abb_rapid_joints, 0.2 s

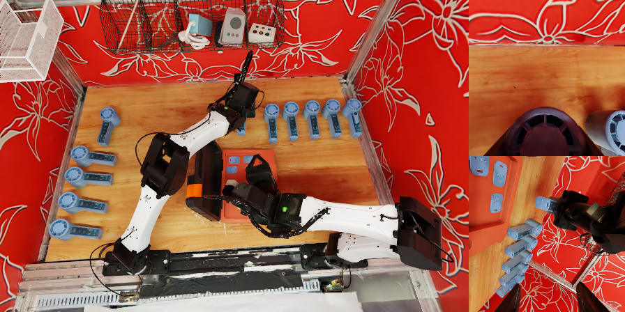R joints 70 75 43 -16 61 -66, 240 -79 178, 93 0 -36, 34 35 87, 54. L joints -39 137 114 -19 -23 -26, 533 -41 102, 77 -13 -62, -8 -99 11, 58. Camera -103 5 888, 47 -1 -88, -3 -100 0
T_ROB_R: MoveAbsJ [69.8,74.7,43.3,-16.4,60.5,-66.4], vmax, fine, tool0;
T_ROB_R: g_MoveTo 54.3;
T_ROB_L: MoveAbsJ [-38.8,137.4,114.4,-19.4,-22.6,-26.2], vmax, fine, tool0;
T_ROB_L: g_MoveTo 58.3;

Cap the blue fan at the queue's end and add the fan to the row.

T_ROB_R: MoveAbsJ [69.9,74.7,43.2,-16.4,60.3,-66.4], vmax, fine, tool0;
T_ROB_R: g_MoveTo 54.0;
T_ROB_L: MoveAbsJ [-38.9,137.3,114.2,-19.4,-22.1,-26.2], vmax, fine, tool0;
T_ROB_L: g_MoveTo 17.6;
